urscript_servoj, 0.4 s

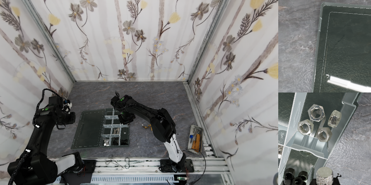R joints 51 118 103 -75 0 27, 249 5 102, -1 -1 -100, 41 -91 1, 16. L joints 16 67 59 -64 3 5, 238 365 162, 32 5 -95, 16 -99 0, 20. Camera -130 -74 887, 64 0 -77, -1 -100 0
servoj([0.8838, 2.0663, 1.8037, -1.3092, 0.0001, 0.4647]) # right
rq_move(213) # right
servoj([0.2823, 1.1656, 1.0341, -1.1093, 0.0542, 0.0819]) # left
rq_move(200) # left

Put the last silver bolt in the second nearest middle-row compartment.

servoj([0.9822, 2.2225, 2.0806, -1.4326, -0.0003, 0.8919]) # right
rq_move(255) # right
rq_move(201) # left
